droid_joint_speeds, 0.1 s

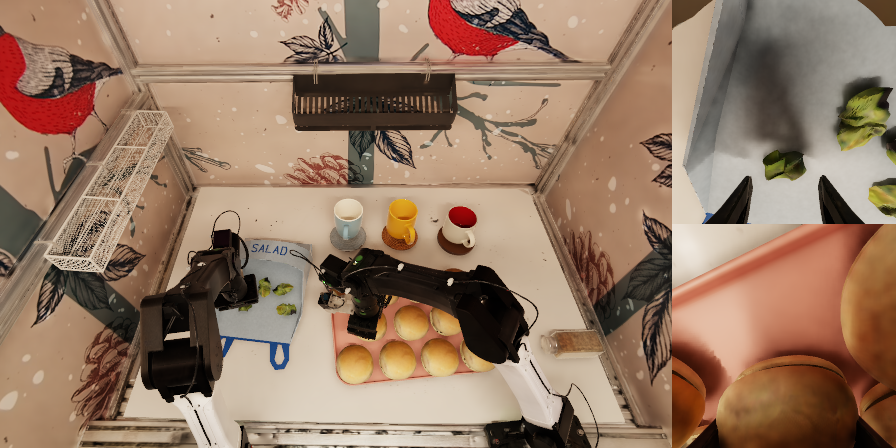R joints 50 131 105 -69 5 -18, 279 1 37, -2 -12 -99, 93 -38 3, 71. L joints 2 109 70 -43 1 -7, 368 315 33, 11 0 -99, 14 -99 1, 49. Camera -74 108 897, 61 -5 -79, -10 -99 -1

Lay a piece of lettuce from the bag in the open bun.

[0.00, 0.01, -0.01, 0.01, -0.06, 0.01, 0.27, 0.00, 0.03, 0.00, 0.03, 0.00, 0.00, 0.48]
